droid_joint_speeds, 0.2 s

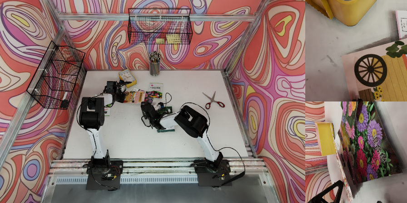R joints 53 128 67 33 25 102, 393 94 36, 83 38 -41, -37 -19 -91, 41. L joints -3 116 67 -5 11 15, 484 250 16, 58 -22 -78, -35 -93 -1, 0. Camera -192 39 985, 54 -1 -84, -1 -100 0

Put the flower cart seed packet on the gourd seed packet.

[-0.11, 0.26, 0.48, -0.19, -0.09, -0.05, 0.56, 0.01, -0.01, 0.01, -0.02, 0.00, 0.01, 1.00]
